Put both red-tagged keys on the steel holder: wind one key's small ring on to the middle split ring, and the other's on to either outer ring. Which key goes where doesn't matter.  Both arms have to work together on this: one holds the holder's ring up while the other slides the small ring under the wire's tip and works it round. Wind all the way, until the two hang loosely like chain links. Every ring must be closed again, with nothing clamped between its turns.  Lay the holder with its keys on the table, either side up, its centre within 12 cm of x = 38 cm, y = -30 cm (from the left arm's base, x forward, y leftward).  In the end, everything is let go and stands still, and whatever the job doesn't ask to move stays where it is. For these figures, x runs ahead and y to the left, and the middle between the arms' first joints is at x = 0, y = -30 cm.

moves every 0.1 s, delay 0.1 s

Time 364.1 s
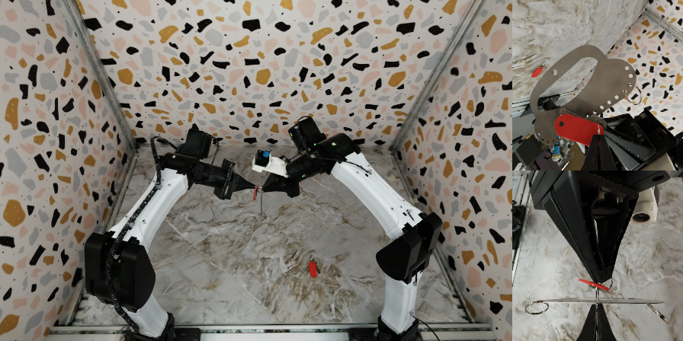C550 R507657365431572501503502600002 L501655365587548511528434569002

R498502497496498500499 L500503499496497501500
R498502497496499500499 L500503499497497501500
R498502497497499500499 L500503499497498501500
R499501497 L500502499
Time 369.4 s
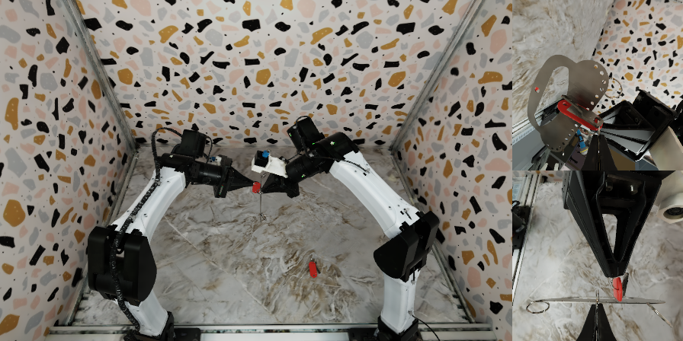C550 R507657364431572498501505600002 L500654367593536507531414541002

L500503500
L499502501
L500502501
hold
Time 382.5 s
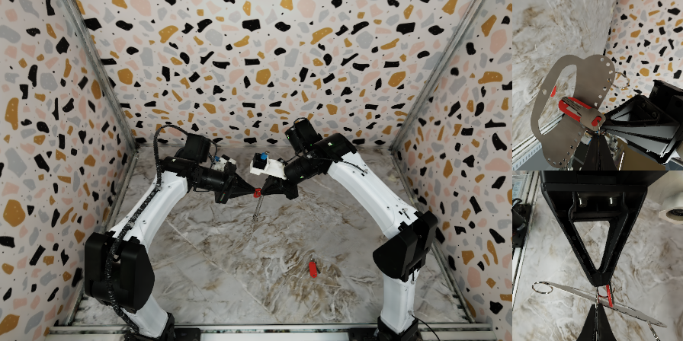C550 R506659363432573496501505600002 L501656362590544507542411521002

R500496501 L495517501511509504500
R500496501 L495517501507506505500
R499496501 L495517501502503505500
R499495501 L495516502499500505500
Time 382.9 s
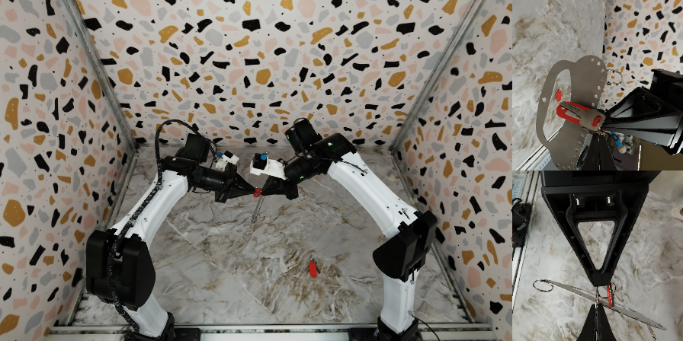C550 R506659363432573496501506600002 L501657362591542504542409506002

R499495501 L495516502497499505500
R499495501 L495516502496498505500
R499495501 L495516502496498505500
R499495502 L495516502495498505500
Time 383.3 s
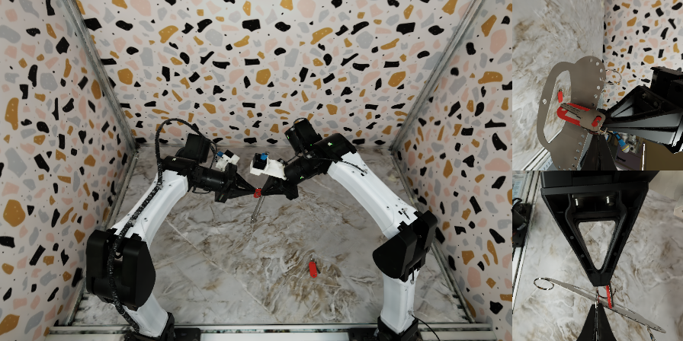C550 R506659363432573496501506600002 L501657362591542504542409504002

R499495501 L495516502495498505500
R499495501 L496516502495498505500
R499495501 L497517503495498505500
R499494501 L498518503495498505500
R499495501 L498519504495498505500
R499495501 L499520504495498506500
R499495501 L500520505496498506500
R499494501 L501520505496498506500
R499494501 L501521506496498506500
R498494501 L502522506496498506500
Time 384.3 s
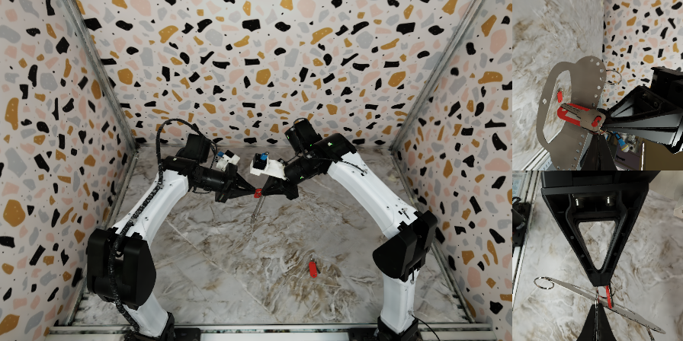C550 R507659363432574497501506600002 L501657363591542504541409504002

R498494500500500503499 L502522506495497506500
R498493500500499503499 L502522505495497506500
R497493499500499503499 L501521504495497506500
R497493498500499503499 L500521504495497507500
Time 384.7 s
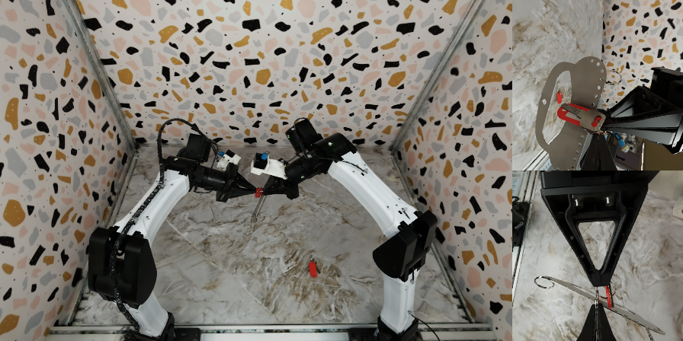C550 R507659364433574497502506600002 L502657363591541504541409504002

R496493498500499503499 L500521503495497507500
R496493498500499503499 L500521503496497507500
R496493498500499503499 L500521503496497507500
R496493498500499503499 L500521503496498507500
R496493498500499503499 L500521503496498507500
R496493498500499503499 L500521503496497507500
R497493499500499503499 L500521503495497507500
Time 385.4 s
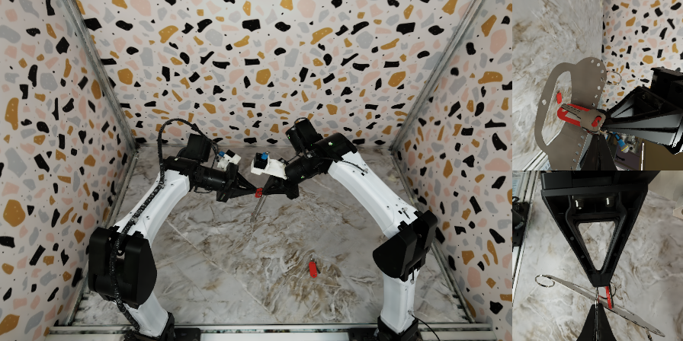C550 R507659363432574497502506600002 L502657363591541504541409504002

R497494499501499503499 L500521503495497507500
R497494499 L499521504495497507500
R497494499 L499521504496497507500
R497495499 L499521504496497507500
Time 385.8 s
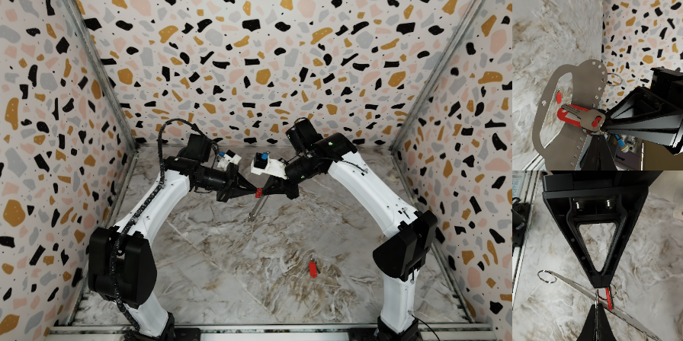C550 R507659363432573496501506600002 L502657363591541504541409504002

R497495499 L499521504496497507500
R497495499 L499521504496497507500
R498495499 L498522504496497507500
R498495499 L498523504496497507500
R497495499 L497524504496497507500
R498495499 L496525504496497507500
R498495499 L495526503495497507500
R498495500 L495527503495497507500
R498496500 L494528504496497507500
R498496500 L493529504496497508500
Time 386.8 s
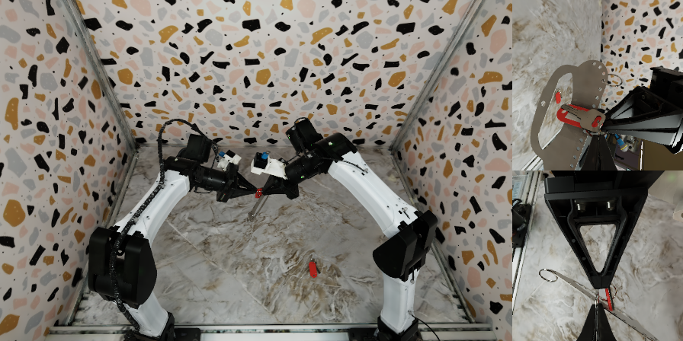C550 R507659363432573496501507600002 L502657363592540503540408504002

R498496500 L493529504496497508500
R499497500 L493529504495496509500
R500497500 L493530504495496509500
R500498500 L494530504495496509500
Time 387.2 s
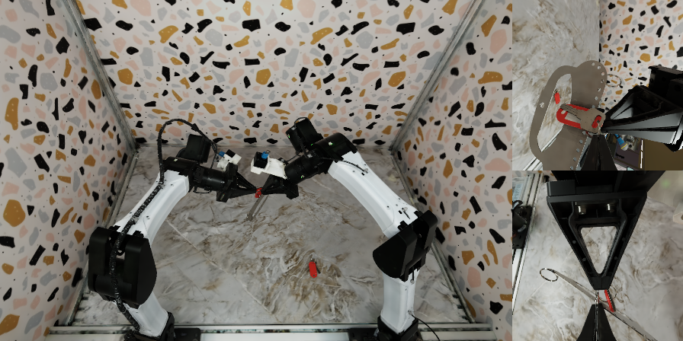C550 R506659363431572496501506600002 L502657363592539503539408503002

R500498500 L494530504495496509500
R500498500 L494530504494496510500
R500498500 L494530504494496510500
R500498500 L493530504494496510500
R500498500 L493530504494496510500
R500498500 L493530504494496510500
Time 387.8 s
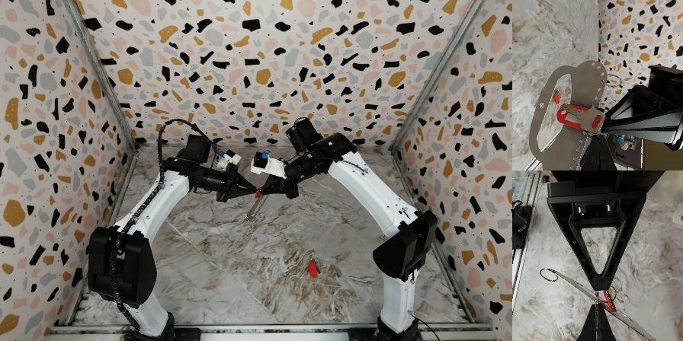C550 R506659363431572496501506600002 L502657363592538503538408502002

R500498500 L494530504494496510500
R500498500 L494530504494496510500
R500498500 L490531504498498510500
R500498500 L487532504501500510500
R500498500 L485533503503501510500
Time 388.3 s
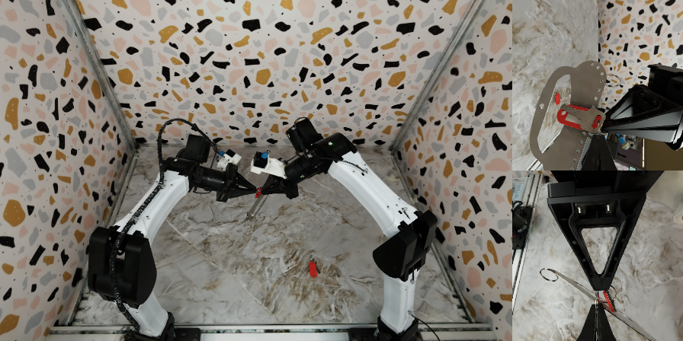C550 R506658363430572496501506600002 L502657363593538503538407498002

R502499500 L484534503504501511500
R503499501 L483536504505501511500
R505500501 L482538505505501512500
R506500502 L483538505501499512500
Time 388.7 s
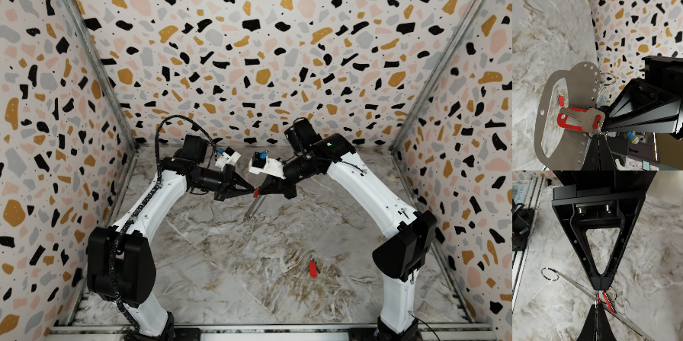C550 R504658363429570495499506600002 L500656362594535501535408484002

R508501502500502497499 L485539506497497513500
R509502503500502497499 L487539506494495514500
R509502504500503497499 L487540507493494514500
R509502504500503497499 L487540508492494515500
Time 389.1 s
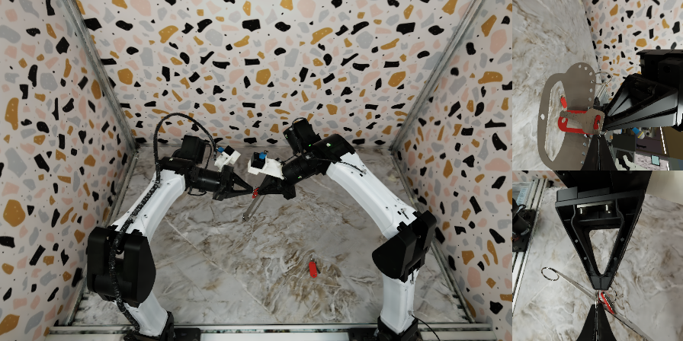C550 R504658362429570495498506600002 L500656362594534500533408479002

R509502504500503497499 L487539508492494515500
R509502504500503497499 L487539508492493515500
R509502504500502497499 L487540508492493515500
R509502504500502497499 L487540508492493515500
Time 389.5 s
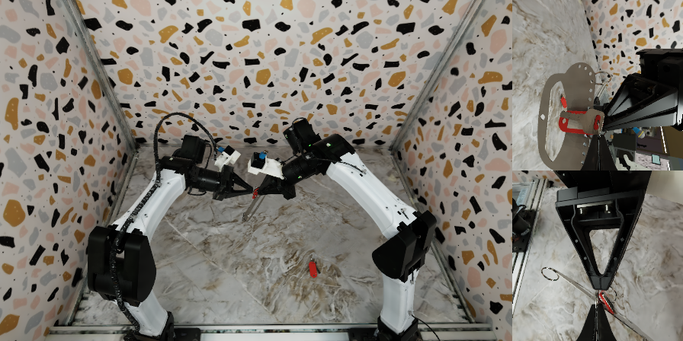C550 R504658362429570495498506600002 L500656362594534500533408478002

R509502504500502497499 L487540508492493515500
R509502504500502497499 L487540508492493515500
R509502504500502497499 L487540508492493515500
R509502504500502497499 L487540508492493515500
R509502504500502497499 L487540508492493515500
R509502504500502497499 L487540508492493515500
R509502504500502497499 L487540508492493515500
R509502504500502497499 L487540508492493515500
R509502504500502497499 L489538508487491515500
R509502504500502497499 L490536508483489515500
R509502504501502497499 L492534508479487514500
R509502504500503497499 L493532508477486514500
R509502504500502497499 L494531508477486514500
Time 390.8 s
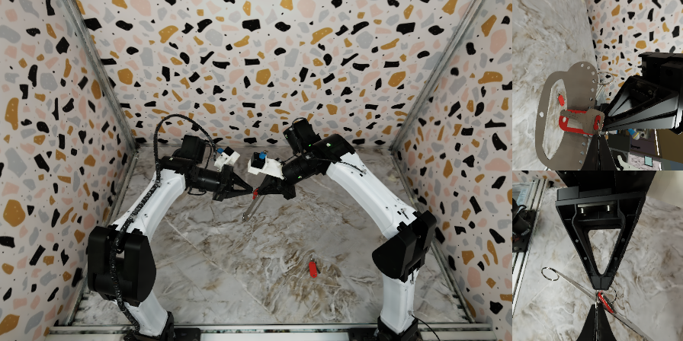C550 R504658362429570495498506600002 L500656362594534500534407489002

R509502504500502497499 L496529508477486514500
R509502504500502497499 L496529508482488514500
R509502504501502497499 L496529508487490514500
R509502503501502497499 L495529508491492514500
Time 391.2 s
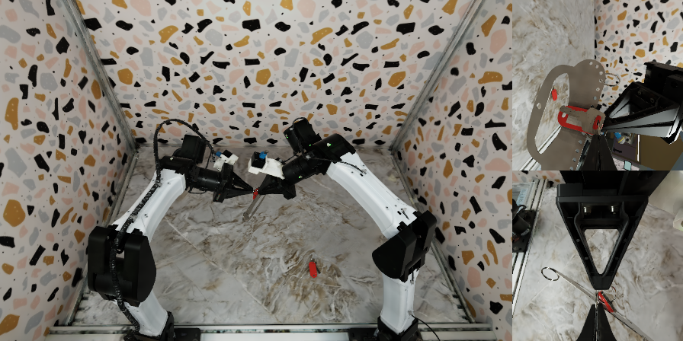C550 R504658362429570495499506600002 L500656362594535500535406504002

R508502503500502497499 L495529508493493513500
R508502503500502497499 L495528507494494513500
R508502503501502497499 L495529507494494513500
R508502503501502497499 L495528507494494513500
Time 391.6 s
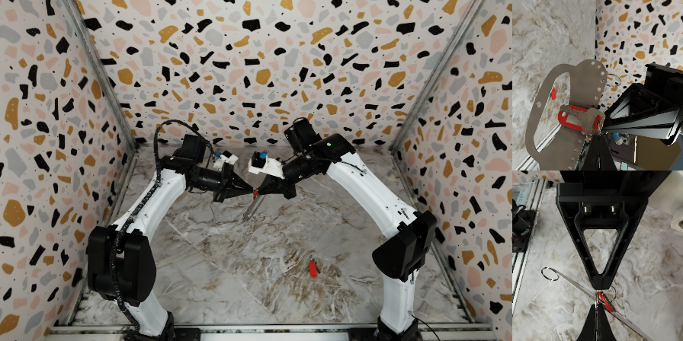C550 R504658363429570495499506600002 L500656362593535501535407505002

R508502503500502497499 L495529507494494513500
R508502503500502497507 L495528507494494513500
R508502503501502497500 L495528507494494513500
R508502502501502497500 L495529507494494513500
R508502502501502497500 L494529507494494513500
R508502502500502497500 L494529507494494513500
R508502502500502497500 L495529507494494513500
R508502502501502497500 L495529507494494513500
R508502502501502497500 L495529507494494513500
R508502502501502497500 L494529507494494513500
R508502502500502497500 L494528507494494513500
R508502502500502497500 L494529507494494513500
R508502502501502497500 L494529507494494513500
R508502502501502497500 L494529507494494513500
R507502502501502497500 L494529507494494513500
R507502502500502497500 L494529507494494513500
R508502502500502497500 L493528507494494513500
R508502502501502497500 L492528508494494513500
R507502502500502497500 L491528509494494513500
R507502502501502497500 L490528510494494512500
R508502502500502496500 L489527510495495512500
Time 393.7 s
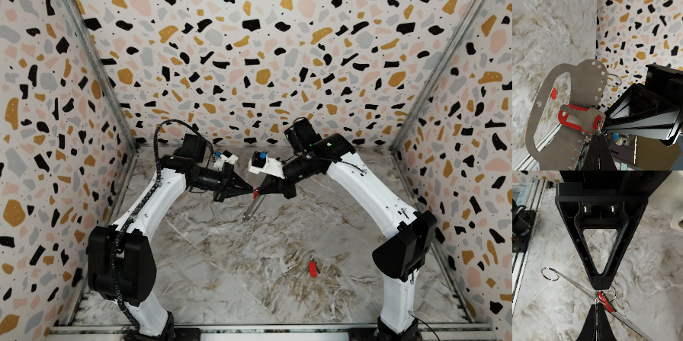C550 R504657363428570495499506600002 L500656362593536501536407506002

R508502502500502496500 L488527511495495512500
R507502502500502496500 L487527511495495512500
R507502502500502496500 L485527511496494512500
R507502501500502496500 L486527511496494512500
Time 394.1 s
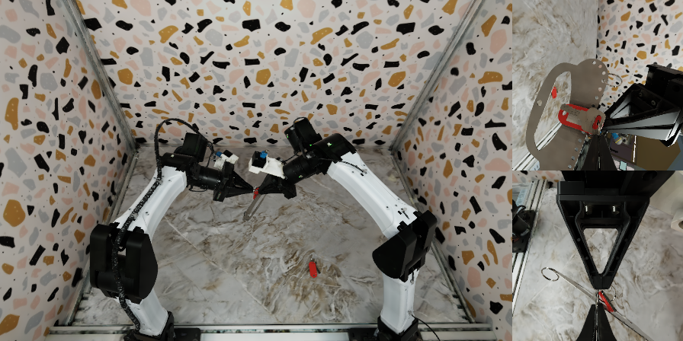C550 R504657363428570495499506600002 L500656363593536499536407506002

R507503501500502497500 L487527510496494512500
R507503501500502497500 L487527510495494512500
R507503501500502497500 L487527510495494512500
R507503501500502497500 L487527510495494511500
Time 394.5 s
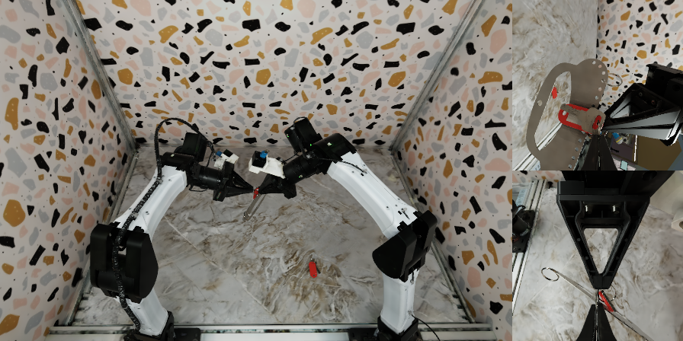C550 R504657363428570495499506600002 L500655363593537499537407506002

R507503501500502497500 L487527510495494511500
R507503501500502497500 L487527510496494511500
R507503501500502497500 L487527510496494511500
R507503501500502497508 L487527510495494511500
R507503501500502497500 L487527510495494511500
R507503501500502497500 L487527510495494511500
R507503501500502497500 L487527510495493512500
R507503501500502497500 L487527510495493512500
R507503501500502497500 L487527510495493512500
R507503501500502497500 L487527510495493512500
R507503501500502497500 L487527510495493512500
R507503501500502497500 L487527510495493512500
R507503501500502497500 L487527510495493512500
R507503501500502497500 L487527510495493512500
R507503501500502497500 L487527510495493512500
R507503501500502497500 L487527510495493512500
R507503501500502497500 L487527510495493512500
R507503501500502497500 L487527510495493512500
R507503501500502497500 L487528510490491512500
R507503501500502497500 L486528511485488511500
R507503501500502497500 L486529511480486511500
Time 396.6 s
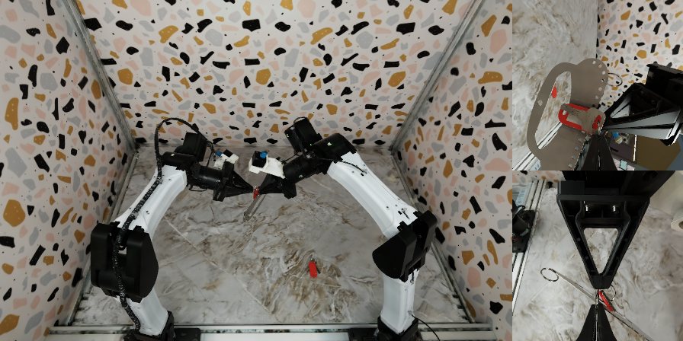C550 R504657363428570495499506600002 L500655363593536499536407509002

R507503501500502497500 L486529511477484511500
R507503501500502496500 L486530511476483511500
R507503501500502496500 L486530511475483512500
R507503500500501497500 L485530511475483512500
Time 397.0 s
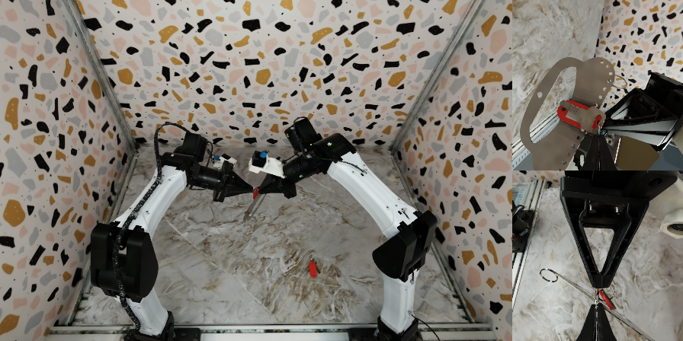C550 R504657363429570496499505600002 L500656363593536499535410527002

R506503500500501497500 L485530511475482512500
R506503500500501497500 L485530511480485512500
R506503499499501497500 L485530510486487513500
R506503499499501497500 L485529510490489513500
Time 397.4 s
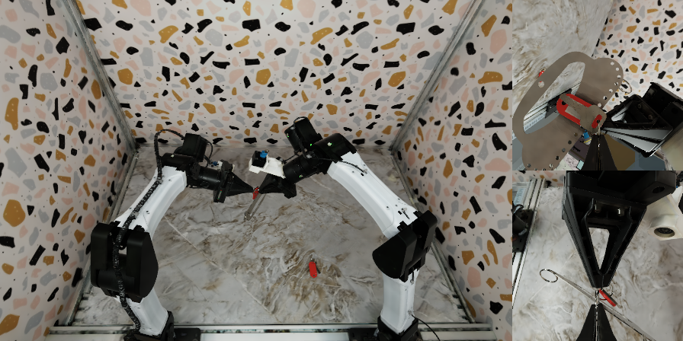C550 R504657363429570496499505600003 L500656363594535499532416543002

R506503499499501497500 L485529510493490513500
R506502499499501497500 L485529510494491513500
R506502499499501497500 L485529510495491513500
R506502499499501497500 L485529510495491513500
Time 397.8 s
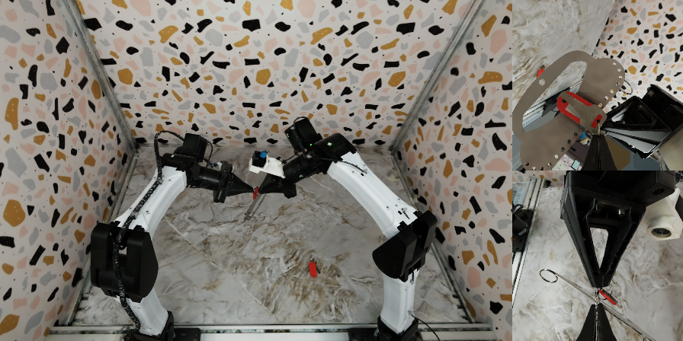C550 R504657363429570496500505600003 L500656363594535499532417545002

R506502499499501497500 L485529510495491513500
R506502499499501497500 L485529510500494513500
R506502499499501497500 L486529511505496513500
R506502499499501497500 L486529511510499513500
R506502499 L486528511513500513500
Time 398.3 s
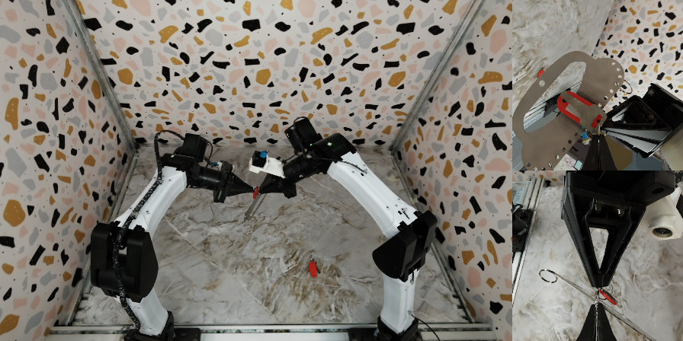C550 R504657363429570496500505600003 L500656363594535499533414540002

R506502499499501497500 L486528511514501513500
R506502499 L486528512514502513500
R506502499 L487528512514502513500
R506502499499501497500 L487528512514502513500
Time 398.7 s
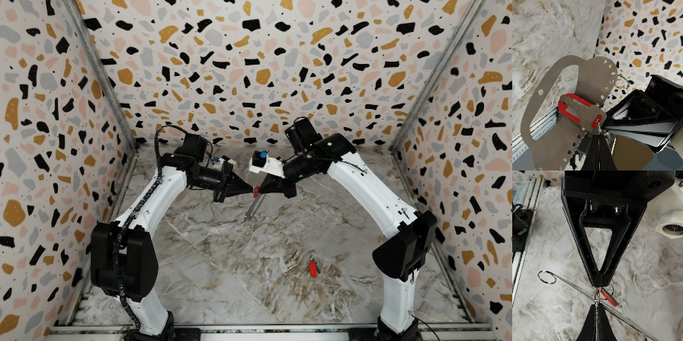C550 R504657363429570496500505600003 L500656363593536499535409522002

R506502499 L487528512515503513500
R506502499 L487528512515503513500
R506502499499501497500 L487528512510500513500
R505502498499501497500 L487528512506498513500
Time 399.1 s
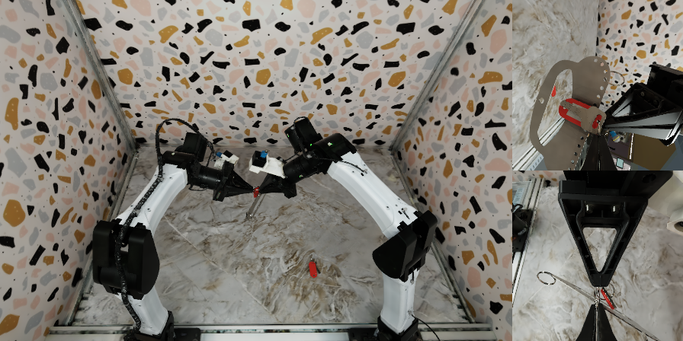C550 R505657363429570496500505600003 L500656363593536498536407505002

R505502498 L487528512502496513500
R505502498499501497500 L487528512500495513500
R505502498 L487528512498494512500
R505502499 L487528512498494512500
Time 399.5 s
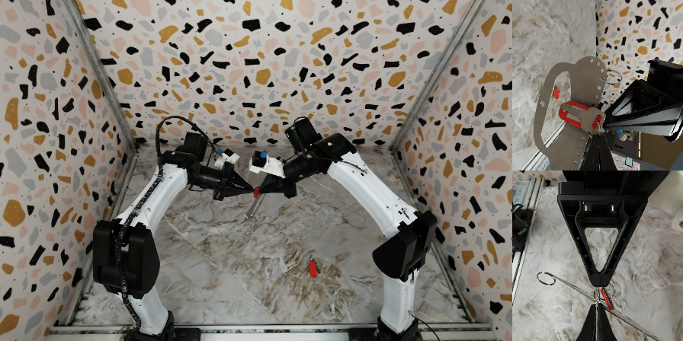C550 R505657363429570496500505600003 L500656363593536497536407501002

R505502498 L487528512498494512500
R505502498499501497500 L487528512498494513500
R505502499 L487529512497494512500
R505502499 L486530513497494512500
R505502499 L486531513497494513500
R505502498 L485532513497494513500
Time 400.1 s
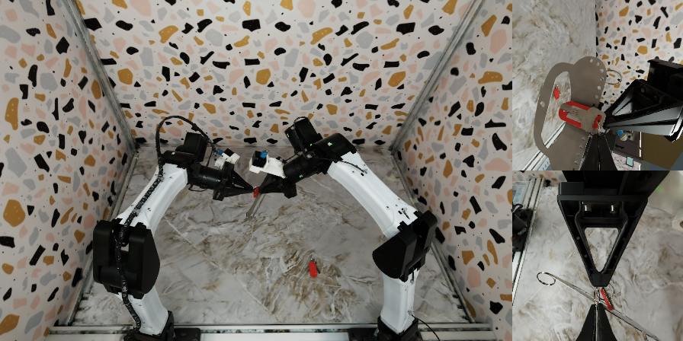C550 R505658363429570496500505600003 L500656363593536497536407500002

R505502498 L485533513497493513500
R505502498 L484534513497493513500
R505502498 L483535514497493513500
R505502498 L483535514497493513500
R505502498 L483535514496493513500
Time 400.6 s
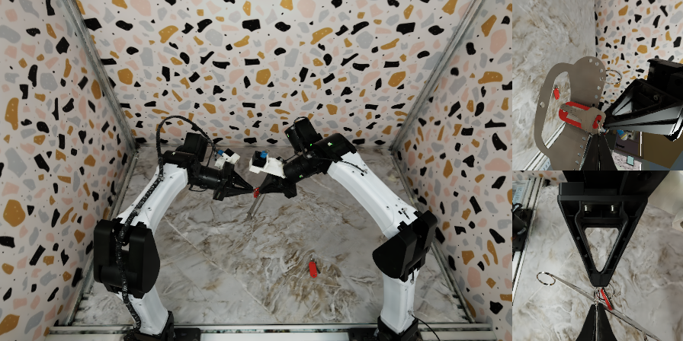C550 R505658364429571496500505600003 L500656363594535497535406499002

R505502498 L483535514496493513500
R505502498 L483535514496493513500
R505501498 L483535514496492514500
R505501498 L483535514496492514500
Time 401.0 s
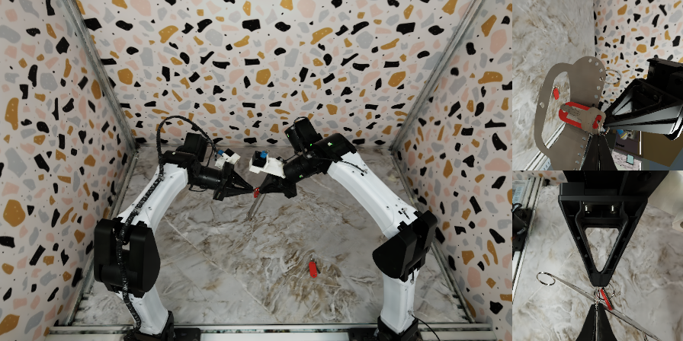C550 R505658364429571497500505600003 L500656363594535496535406499002

R505501498 L483535514496492514500
R505501498 L483535514496492514500
R505502498 L483535514496492514500
R505501498 L483535514496492514500
R505501498 L483535514496492514500
R505501498 L483535514496492514500
R505501498 L483535514496492514500
R505502498 L483535514496492514500
R505501498 L483535514496492514500
R505501498 L483535514496492514500
R505501498 L483535514496492514500
R505501498 L483535514496492514500
R505501498 L483535514496492514500
R505501498 L483535514496492514500
R505501498 L483535514496492514500
R505501498 L483535514496492514500
R505501498 L483535514496492514500
R505501498 L483535514496492514500
R505501498499501498509 L483535514496492514500
R505501498 L483535514496492514500
R505501498 L483535514496492514500
R504501497 L483534514497492514500
R503505495497500497500 L485530514498493513500
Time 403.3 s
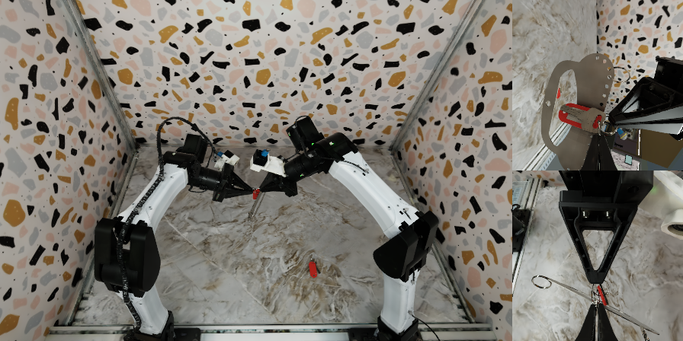C550 R505657364429570498501503600004 L499658363593536496536407502002

R503505495497500497500 L485529515499493513500
R502505495497500497500 L485529515499493513500
R502504495497499498500 L485528515500493513500
R501504494497499499500 L485526515501493512500
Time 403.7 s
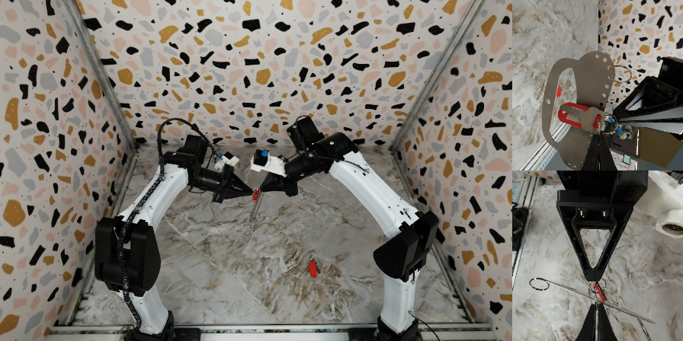C550 R507655367429571502503500600002 L497663362591540496541409508002

R496511487495497498500 L492512514505496507500
R492517485493496497500 L499498510508499503500
R493519487492496497500 L502493508508500500500
R496517491493498497500 L503491506507501499500
